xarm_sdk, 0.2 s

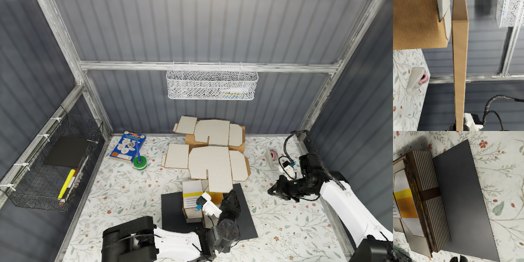R 298 -219 164, 24 56 -80, -14 -79 -60, 0. L 257 -57 216, 96 -28 -4, 3 -7 100, 3. Camera -84 62 902, 69 3 -72, 4 -100 0
right.set_servo_cartesian([298.3, -219.2, 164.2, -143.1, -6.4, -14.7])
right.set_gripper_position(0)
left.set_servo_cartesian([257.3, -57.2, 215.6, 92.6, -3.6, 73.6])
left.set_gripper_position(28)

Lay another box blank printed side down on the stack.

right.set_servo_cartesian([298.3, -219.2, 164.2, -143.1, -6.5, -14.7])
left.set_servo_cartesian([223.4, -53.0, 217.6, 90.9, -0.7, 76.5])
left.set_gripper_position(0)
